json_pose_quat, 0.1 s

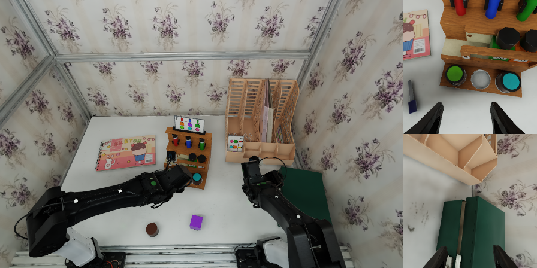R 272 -384 105, 48 -70 -52, -1 -60 80, 51. L 279 33 132, 70 -3 -71, -8 -100 -3, 57. Camera -127 -76 873, 65 -1 -76, -2 -100 0
{"right": {"position": [0.272, -0.384, 0.105], "rotation": [0.433, 0.867, 0.107, 0.223], "gripper": 0.051}, "left": {"position": [0.279, 0.033, 0.132], "rotation": [0.001, 0.924, -0.042, 0.381], "gripper": 0.057}}

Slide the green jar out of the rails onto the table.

{"right": {"gripper": 0.052}, "left": {"position": [0.314, -0.016, 0.160], "rotation": [0.034, 0.924, -0.110, 0.364]}}
